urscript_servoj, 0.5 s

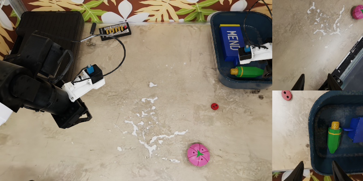R joints -8 117 110 -78 -1 -96, 409 -356 139, 6 1 -100, 100 -2 6, 50. L joints -18 72 74 -76 16 28, 219 185 210, 13 -33 -93, -76 -64 12, 40. Camera 18 24 703, 47 5 -88, 3 -100 -4
servoj([-0.1397, 2.0494, 1.9119, -1.3548, -0.0214, -1.6826]) # right
rq_move(117) # right
servoj([-0.3163, 1.2631, 1.2864, -1.3324, 0.2764, 0.4948]) # left
rq_move(146) # left

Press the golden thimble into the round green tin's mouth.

servoj([-0.1705, 1.8623, 1.6870, -1.3243, -0.0190, -1.7176]) # right
rq_move(118) # right
rq_move(143) # left
